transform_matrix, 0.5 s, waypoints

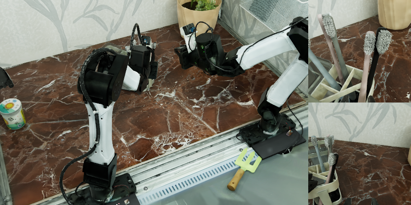R 333 -125 195, 96 15 -24, 16 -99 3, 20. L 386 -15 138, 79 -49 -37, -55 -84 -6, 20. Camera -590 402 968, 65 -30 -70, -42 -91 0
right matrix: 0.237 0.157 0.959 0.333 0.064 -0.987 0.146 -0.125 0.969 0.027 -0.244 0.195; gripper: 0.020
left matrix: 0.276 -0.546 0.791 0.386 -0.246 -0.836 -0.491 -0.015 0.929 -0.059 -0.365 0.138; gripper: 0.020

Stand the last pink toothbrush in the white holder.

right matrix: 0.238 0.156 0.959 0.333 0.065 -0.987 0.144 -0.125 0.969 0.028 -0.245 0.195; gripper: 0.021
left matrix: 0.257 -0.542 0.800 0.327 -0.231 -0.838 -0.494 0.024 0.938 -0.058 -0.341 0.175; gripper: 0.039
